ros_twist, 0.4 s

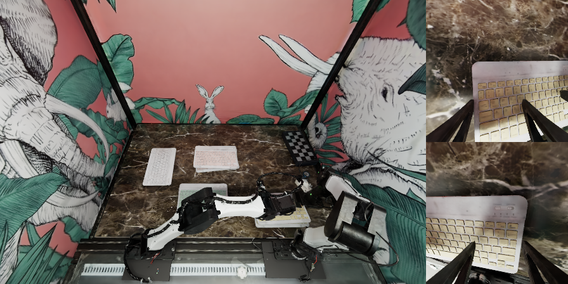R 179 -359 37, 2 21 -98, 2 -98 -21, 74. L 170 -181 46, 43 -18 -88, 2 -98 21, 78. Camera -132 60 869, 64 -1 -77, 0 -100 1

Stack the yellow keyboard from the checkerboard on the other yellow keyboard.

right_twist: {linear: {x: -0.002, y: -0.016, z: -0.004}, angular: {x: -0.05, y: 0.01, z: 0.00}}
right_gripper: {position: 0.074}
left_twist: {linear: {x: -0.001, y: 0.030, z: -0.012}, angular: {x: 0.10, y: 0.01, z: 0.00}}
left_gripper: {position: 0.077}
